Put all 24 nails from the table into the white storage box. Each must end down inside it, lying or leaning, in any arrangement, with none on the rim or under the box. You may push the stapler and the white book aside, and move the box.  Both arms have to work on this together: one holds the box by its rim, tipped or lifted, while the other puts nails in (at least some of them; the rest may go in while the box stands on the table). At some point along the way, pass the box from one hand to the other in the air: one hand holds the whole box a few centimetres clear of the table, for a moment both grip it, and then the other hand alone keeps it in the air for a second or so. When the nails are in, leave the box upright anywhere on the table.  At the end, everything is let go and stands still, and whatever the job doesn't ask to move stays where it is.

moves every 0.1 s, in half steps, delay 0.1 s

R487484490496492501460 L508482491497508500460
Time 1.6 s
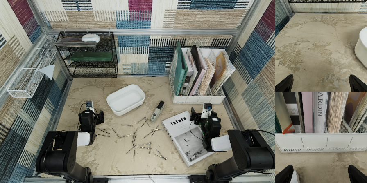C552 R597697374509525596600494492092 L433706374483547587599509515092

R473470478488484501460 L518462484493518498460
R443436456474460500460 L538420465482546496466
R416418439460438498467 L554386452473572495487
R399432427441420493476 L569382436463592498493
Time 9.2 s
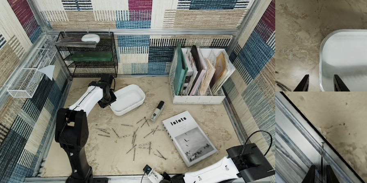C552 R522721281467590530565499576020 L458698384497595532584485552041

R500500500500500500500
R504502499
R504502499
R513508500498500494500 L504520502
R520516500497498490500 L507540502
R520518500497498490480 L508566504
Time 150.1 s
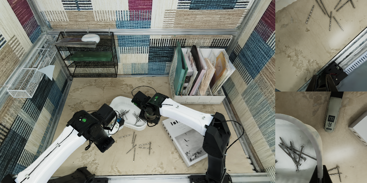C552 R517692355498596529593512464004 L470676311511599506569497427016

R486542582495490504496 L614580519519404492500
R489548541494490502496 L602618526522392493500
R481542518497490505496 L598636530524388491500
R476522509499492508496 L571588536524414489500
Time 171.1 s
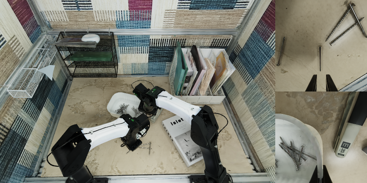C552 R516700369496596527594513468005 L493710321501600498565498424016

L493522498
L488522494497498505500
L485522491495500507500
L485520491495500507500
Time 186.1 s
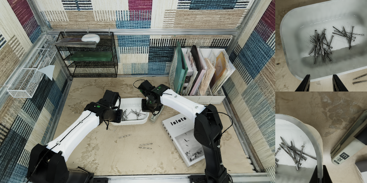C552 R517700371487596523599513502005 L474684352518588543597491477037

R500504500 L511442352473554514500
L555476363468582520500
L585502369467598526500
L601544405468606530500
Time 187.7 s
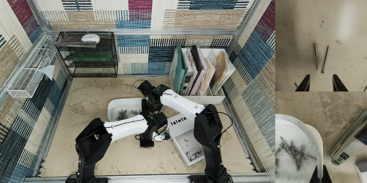C552 R517700371487596523599513502005 L513710325501600498503498400037

L507524499497506502500
L505522496497506502500
L505522496497504502500
L503518498
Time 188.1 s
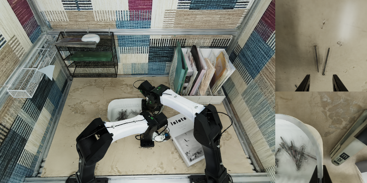C552 R517700371487596523599513502005 L513711326501600499502499400037

L503512498
L502506499
hold
hold
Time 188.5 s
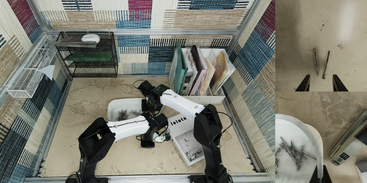C552 R517700371487596523599513502005 L514713326501600499501499400037

hold
L499520498
L500538497498502501500
L502544499
L504538502
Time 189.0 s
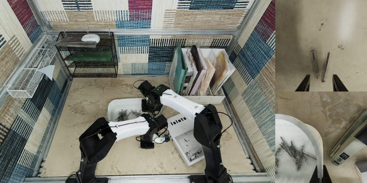C552 R518700371487596523599513502005 L513717325499600498500498400037

L508524504
L508518504
L508516504
L505516503
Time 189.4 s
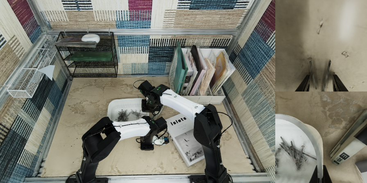C552 R518700371487596523599513502005 L513721325499600498500498400037

L503516500499500498490
L501518502500500500490
L502518499499500498465
L500516497497498500471
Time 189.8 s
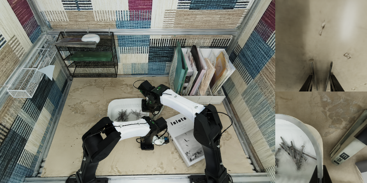C552 R517700371487596523599513502005 L514721325500600499499499400020

L499518496497498500488
L496512495
L496512495
L496512495
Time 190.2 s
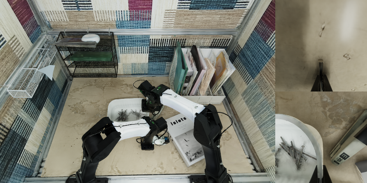C552 R517700371487596523599513502005 L514721325500600499499499400004

L498488497
L498464497
L498432497
L500402500
L504396502
L503400500
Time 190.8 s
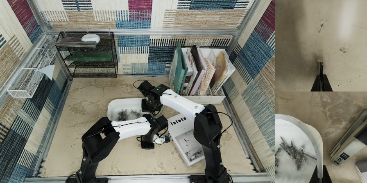C552 R517700371487596523599513502005 L514716326498600498499498400004

L496436495
L495468494
L495482494
L499482496
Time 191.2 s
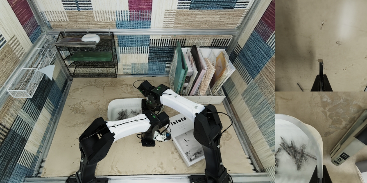C552 R517700371487596523599513502005 L514709326499600498499498400004

L499482496
L500482497
L500482497
L500482497
L499482498
L500482497
L500488497
L502494499
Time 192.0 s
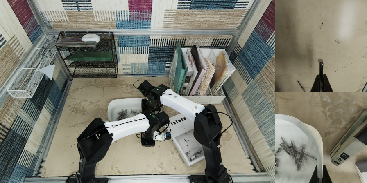C552 R517700371487596523599513502005 L514707326500600499499499400004

hold
hold
hold
hold
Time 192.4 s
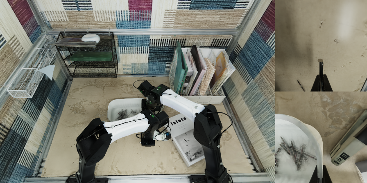C552 R517700371487596523599513502005 L514707325500600498500498400004

L482486504
L462474504
L464474503
L471482502
L486496501
L490508500498504504496
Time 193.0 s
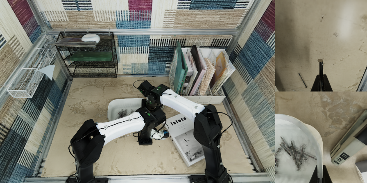C552 R517700371487596523599513502005 L511702325502600499501499400004

L490508500
L493508501
L494506502
L497504502
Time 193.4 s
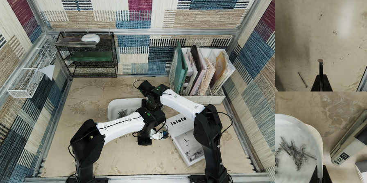C552 R517700371487596523599513502005 L510703325501600499500499400004

L498504501
hold
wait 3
R499494506500506500496 L479494499
R500488513500510500496 L459484499
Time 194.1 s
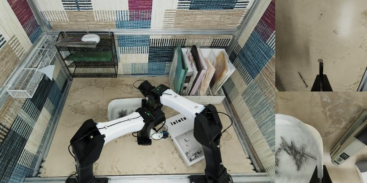C552 R517700371487596523599513502005 L509703325501600498499498400004

R499490524500522500496 L417454511502492496496
R501500530500532500496 L390416528506486488496
R505514526498532497496 L387388561513468477496
R510524520496528495496 L396380582518456471496
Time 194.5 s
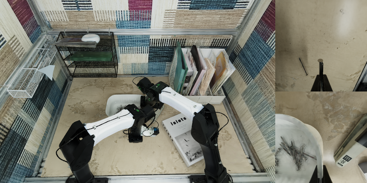C552 R515697375487596525599515495005 L496698329501600499507499400004

R510520510496520495496 L415392600521446468496
R511512504498512497496 L431396616526438465496
R507504502499508498496 L458418640531436465496
R507500502502506499496 L480438659536434464496
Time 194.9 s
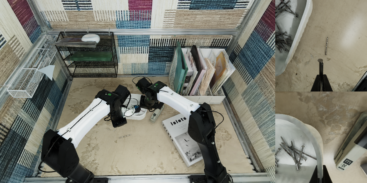C552 R516700376490596524598513487005 L478683345512599511538505408004

R505500503 L502464677535444470496
R504502502 L510484691531452475496
R504502502 L513526668524468481496
L510558639522482486496
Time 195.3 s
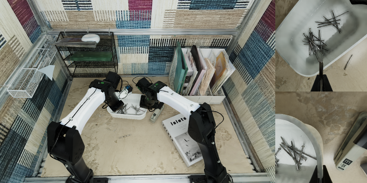C552 R516700377491596525598513485005 L475681369517595526563510423004

L512582590517492489496
L513594561515496490496
L515574542514498492496
L515548542517498492496
